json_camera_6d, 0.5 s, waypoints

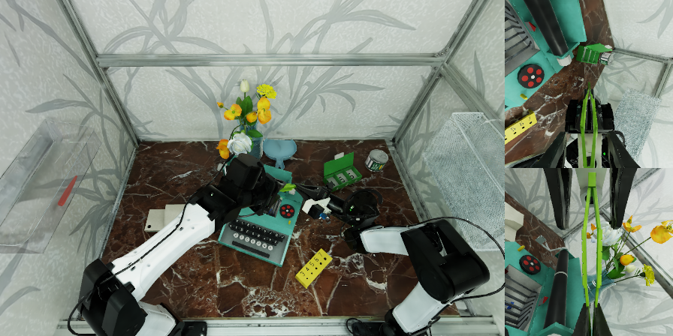R 138 58 799, -86 -45 23, 35 -86 -36, 7. L 73 60 735, 66 -4 75, 36 -86 -36, 40. Camera 873, 0 -61 -79
{"right": {"position": [0.138, 0.058, 0.799], "rotation": [-0.363, 0.225, -0.904, 0.354, -0.865, -0.357], "gripper": 0.007}, "left": {"position": [0.073, 0.060, 0.735], "rotation": [-0.658, -0.510, 0.554, 0.360, -0.859, -0.363], "gripper": 0.040}}

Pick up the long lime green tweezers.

{"right": {"position": [0.138, 0.058, 0.799], "rotation": [-0.364, 0.225, -0.904, 0.355, -0.864, -0.358], "gripper": 0.000}, "left": {"position": [0.091, 0.054, 0.757], "rotation": [-0.676, -0.492, 0.548, 0.342, -0.869, -0.358], "gripper": 0.040}}
